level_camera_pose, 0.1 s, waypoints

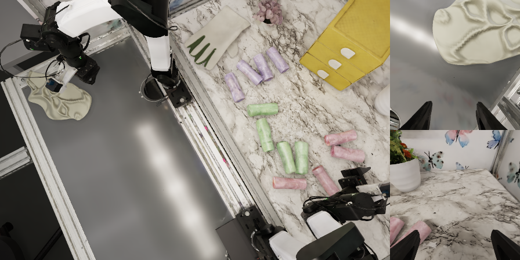R 535 782 9, 89 27 37, 39 -1 -92, 86. L -364 786 357, -12 98 -13, -83 -3 55, 53. Camera 881, 0 98 22, 100 0 0
R634695252589527537539499408086 L409696339488598487417497555053

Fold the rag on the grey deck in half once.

L404698329489597478411501546052
